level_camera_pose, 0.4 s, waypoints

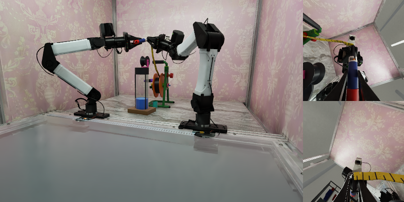R -16 -166 1111, -84 -36 40, -14 86 49, 15. L -70 -150 1068, 96 -11 27, -1 -94 -34, 22. Camera 273, 0 19 98, 100 0 0
R496459528416464540486586549015 L483463517596489527499406466022

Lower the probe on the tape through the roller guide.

R495460527414466538486587547000 L483463518594501534520417448000
